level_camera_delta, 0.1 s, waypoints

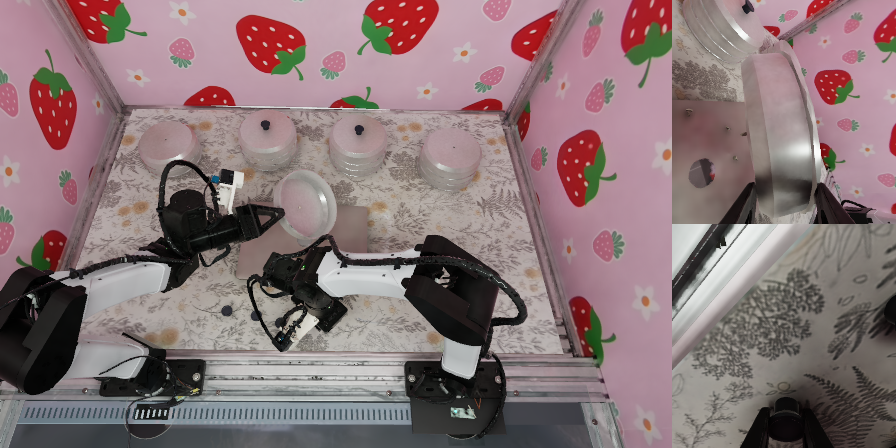R -19 872 269, 1 100 0, -72 1 70, 23. L -114 727 439, 85 24 47, 42 -84 -33, 41. Camera 891, 1 87 50, 100 -2 0

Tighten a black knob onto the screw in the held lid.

R501500500500501500493 L505508500547506532490
